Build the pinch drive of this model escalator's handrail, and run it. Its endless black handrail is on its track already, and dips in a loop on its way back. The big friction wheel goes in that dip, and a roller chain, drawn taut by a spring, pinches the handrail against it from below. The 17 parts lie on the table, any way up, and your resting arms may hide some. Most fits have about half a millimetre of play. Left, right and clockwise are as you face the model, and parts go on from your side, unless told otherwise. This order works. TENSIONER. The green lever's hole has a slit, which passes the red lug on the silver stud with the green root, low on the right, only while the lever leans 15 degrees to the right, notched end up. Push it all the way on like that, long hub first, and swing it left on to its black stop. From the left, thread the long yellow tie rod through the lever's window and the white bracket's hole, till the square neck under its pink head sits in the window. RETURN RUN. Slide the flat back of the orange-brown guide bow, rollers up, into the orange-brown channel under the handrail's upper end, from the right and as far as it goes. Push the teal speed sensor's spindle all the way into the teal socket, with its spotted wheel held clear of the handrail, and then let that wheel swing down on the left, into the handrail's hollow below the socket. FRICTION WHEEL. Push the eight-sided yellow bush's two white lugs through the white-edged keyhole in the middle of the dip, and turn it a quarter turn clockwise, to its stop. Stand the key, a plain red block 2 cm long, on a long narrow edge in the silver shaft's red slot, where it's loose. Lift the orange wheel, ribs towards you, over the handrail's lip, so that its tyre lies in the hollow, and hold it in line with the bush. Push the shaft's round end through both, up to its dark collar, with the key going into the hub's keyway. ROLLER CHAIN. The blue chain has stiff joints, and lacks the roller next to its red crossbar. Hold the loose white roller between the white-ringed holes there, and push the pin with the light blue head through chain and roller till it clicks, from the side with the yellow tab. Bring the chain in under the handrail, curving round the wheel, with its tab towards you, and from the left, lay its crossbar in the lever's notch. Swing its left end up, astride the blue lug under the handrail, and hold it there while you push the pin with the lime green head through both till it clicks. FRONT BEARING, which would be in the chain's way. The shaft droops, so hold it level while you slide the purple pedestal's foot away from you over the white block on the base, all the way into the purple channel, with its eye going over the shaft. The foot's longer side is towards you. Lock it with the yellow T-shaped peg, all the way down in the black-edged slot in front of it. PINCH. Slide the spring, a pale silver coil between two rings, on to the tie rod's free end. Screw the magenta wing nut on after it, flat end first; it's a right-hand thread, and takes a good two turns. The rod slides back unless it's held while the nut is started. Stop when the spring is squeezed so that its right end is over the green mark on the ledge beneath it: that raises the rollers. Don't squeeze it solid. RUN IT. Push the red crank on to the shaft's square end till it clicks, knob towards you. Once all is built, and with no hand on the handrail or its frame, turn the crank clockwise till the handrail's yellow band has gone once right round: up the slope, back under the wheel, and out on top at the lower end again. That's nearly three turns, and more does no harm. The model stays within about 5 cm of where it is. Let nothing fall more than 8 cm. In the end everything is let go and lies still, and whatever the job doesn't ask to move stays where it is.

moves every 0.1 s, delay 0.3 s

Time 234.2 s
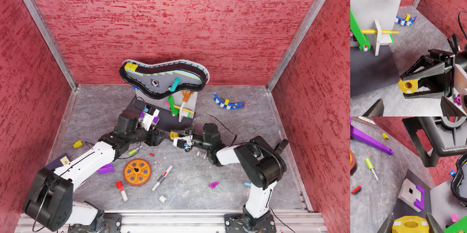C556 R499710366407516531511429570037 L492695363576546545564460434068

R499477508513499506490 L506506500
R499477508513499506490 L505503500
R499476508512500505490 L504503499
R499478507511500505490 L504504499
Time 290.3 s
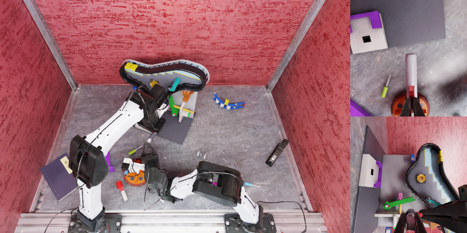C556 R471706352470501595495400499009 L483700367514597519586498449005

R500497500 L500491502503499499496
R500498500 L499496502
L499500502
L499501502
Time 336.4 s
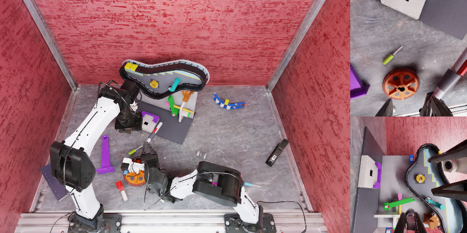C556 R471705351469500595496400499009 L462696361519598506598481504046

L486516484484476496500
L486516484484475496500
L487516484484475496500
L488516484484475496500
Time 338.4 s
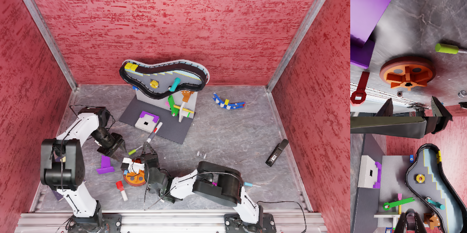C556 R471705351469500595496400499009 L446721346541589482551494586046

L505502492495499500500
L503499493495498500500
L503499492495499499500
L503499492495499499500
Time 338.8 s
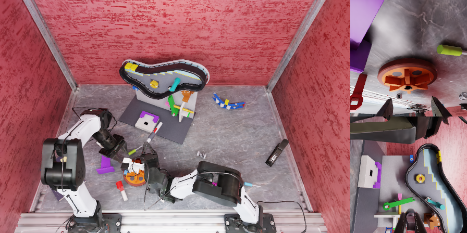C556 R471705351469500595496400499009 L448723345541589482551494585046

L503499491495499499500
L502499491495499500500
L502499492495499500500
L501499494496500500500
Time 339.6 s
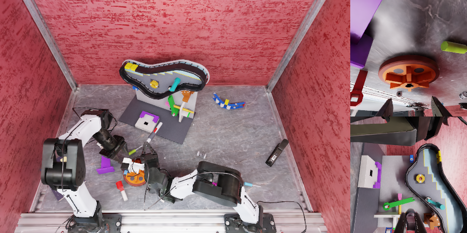C556 R471705351469500595496400499009 L448723344542588480550496586046

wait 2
L501503501
L502506500
L503509499
L504512499
L505515499
L507517500
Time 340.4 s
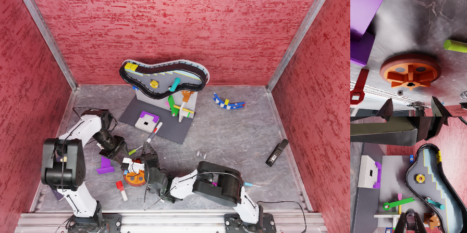C556 R471705351469500595496400499009 L449723343542588478551497586046

L507520499
L508520500
L505515502
L505514503
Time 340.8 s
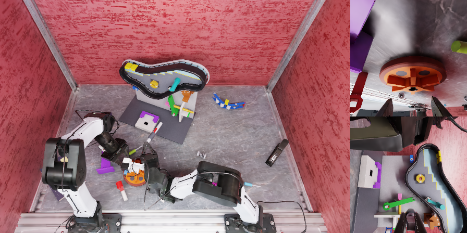C556 R471705351469500595496400499009 L450726341542588477551498586046

L505513503
L506514501
L505511502
L504511502
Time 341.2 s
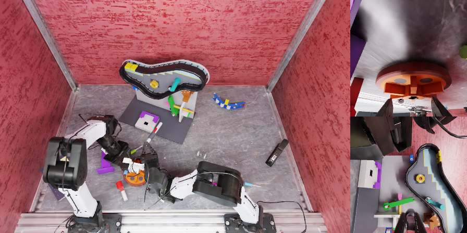C556 R471705351469500595496400499009 L452729341542588477551498586046

L504511502
L504512500
L505512500
L503510501
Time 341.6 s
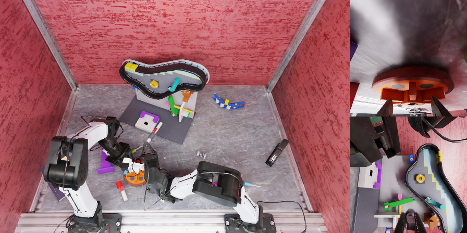C556 R471705351469500595496400499009 L453732340542588478551497586046

L502507502
L501505503
L501505502
L501504502
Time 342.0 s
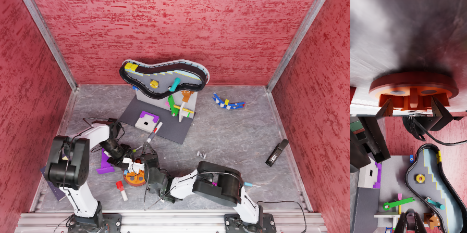C556 R471705351469500595496400499009 L454734340542588478551498586046

L501504501
L501504501
L500503500
hold
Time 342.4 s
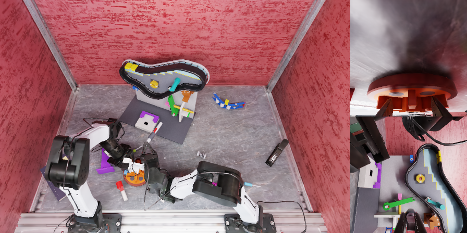C556 R471705351469500595496400499009 L454735340542588478551497586046

hold
L500500500499500500460
L500500500499500500460
L500499500499500500475
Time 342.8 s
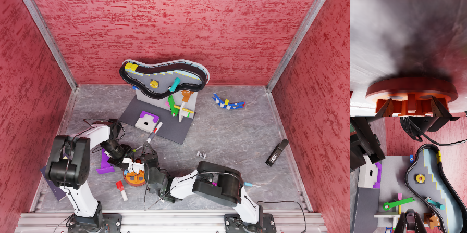C556 R471705351469500595496400499009 L454735340542588478551497586046

L500499501500500500493
L500499501500500500493
L500499501500500500493
hold
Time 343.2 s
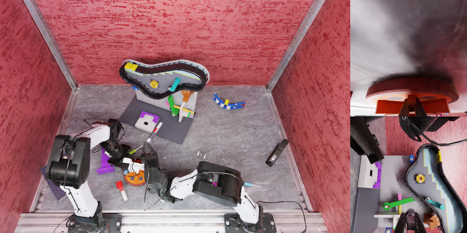C556 R471705351469500595496400499009 L454736340542588478551497586008

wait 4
R506489508500497501492 L500484502
R512477516500494501492 L500469503
R515472517500493501492 L499456504502500499493
R515470515500493501492 L497449501503501499493
R509478508500493501492 L496449497504501500493
R507487504499492499492 L494459502509504500493
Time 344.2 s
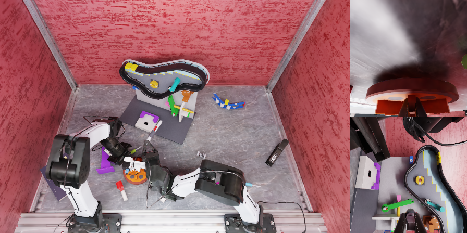C556 R473703354467501594496400499009 L455732342542588478551497586008

R507491503499492498492 L493469509515507500493
R505495501499493498492 L491478517520510501493
R504496501499496499492 L490481524524511502493
R502500499 L490482531527512502493
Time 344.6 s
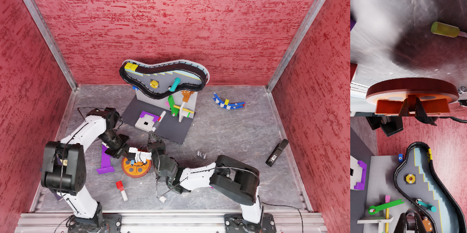C556 R477694358462499593498400498009 L455719344542589483552492585008

R501502498 L491482535529512502493
R502501498 L494482537530514503493
R503500498 L497481538531515503493
R503498498 L499480539532515504493
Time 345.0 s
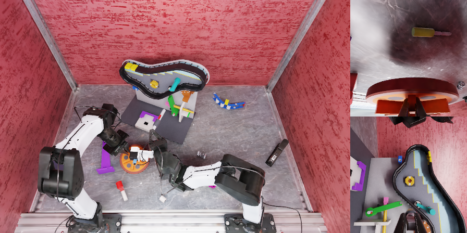C556 R477693359459500591497400499009 L453716348540591492559481578008

R502497499 L500479540532515504493
R501497500 L501479540532516504493
L504479539532517504493
L506478539532517505493
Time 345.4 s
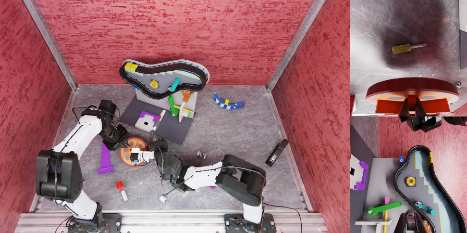C556 R478693359458501591496400499009 L452714355538592506569467565008

L507476539533517505493
L509476538533517506493
L509476537533517506493
L510476536533517507493
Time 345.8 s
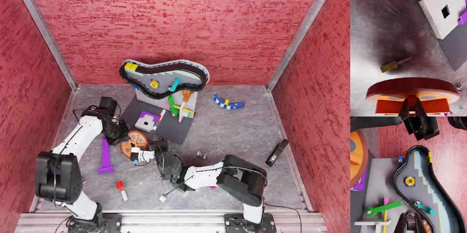C556 R478693358458501591497400499009 L453712363537591520578458546008

L510474537533517507493
L511470537534516507493
L511467538535516507493
L512465538535515507493
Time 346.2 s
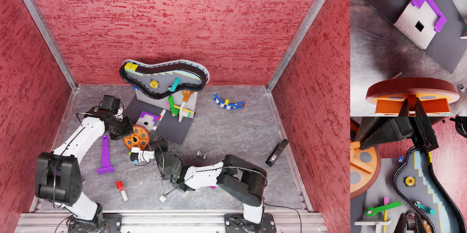C556 R478693358458501591497400499009 L456710370537587533586455524008

L512461538536514507493
L512458539537513508493
L512455539538512508493
L512451539539511508493
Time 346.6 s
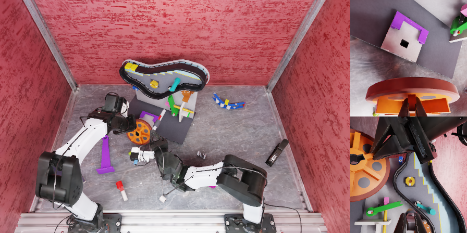C556 R478693358458501591497400499009 L459708376538582544591458501008

L512447539539510508493
L510442540540507508493
L510438541541506508493
L508436539540504507493
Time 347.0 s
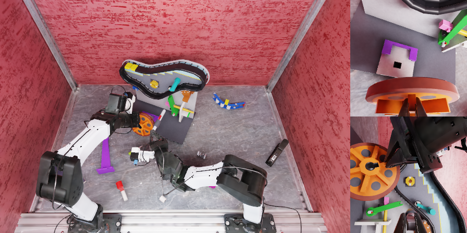C556 R478693359458501591497400499009 L463703384539572557592468478008

L507435537539502506493
L506438534536501505493
L506440532533500504493
L506447532528500502493
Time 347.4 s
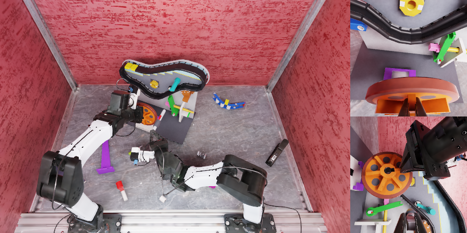C556 R478693359458501591497400499009 L466696390538562569592481466008

L506453532524499501493
L506455531521499500493
L506455526520499499493
L506455524519499498493
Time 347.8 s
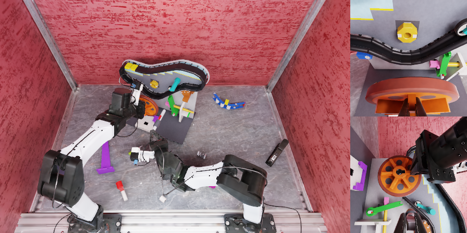C556 R478693359458501591497400499009 L468690396537551578592493461008

L505457522518499498493
L505459523518499498493
L505460522517499498493
L505460521517499497493
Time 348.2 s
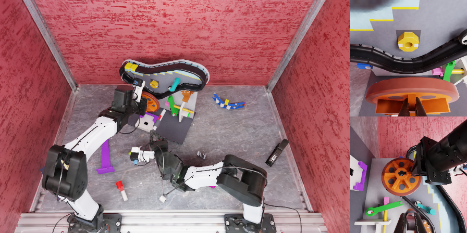C556 R478693359458501591497400499009 L469689401536549579592496460008

L504459518517499497493
L503458515517499497493
L503458514517499497493
L503458514517499497493
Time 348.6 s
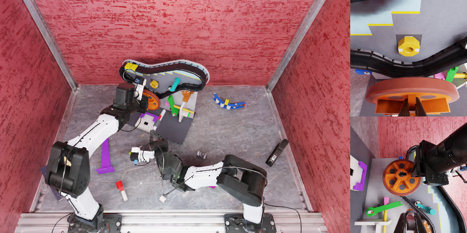C556 R478693359458501591497400499009 L470689404536549580592496460008

L503458514517499497493
L502461513516499497493
L501467511513499498493
L501474508510500498493
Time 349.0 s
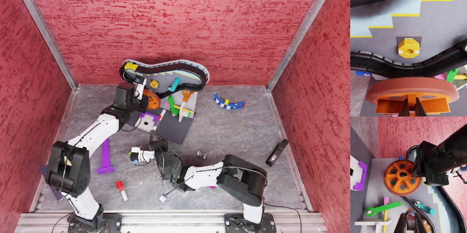C556 R478693359458501591497400499009 L470688404536547580592497460008

L501480505508500498493
L501486503506500498493
L500491500503500499493
L500496499
